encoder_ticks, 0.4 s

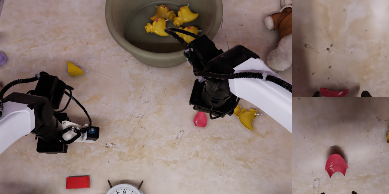R joints 32 103 76 -61 0 48, 281 -125 89, 3 2 -100, -28 -96 -3, 29. L joints -11 85 41 -48 -1 78, 207 266 24, -4 0 -100, -100 -1 4, 44. Camera -7 -1 850, 39 4 -92, 2 -100 -4
2417,3216,2910,1356,2049,2600,29,1927,3014,2520,1507,2041,2938,44

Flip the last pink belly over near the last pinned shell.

2441,3280,2888,1413,2048,2602,30,1933,3032,2505,1555,2041,2944,43
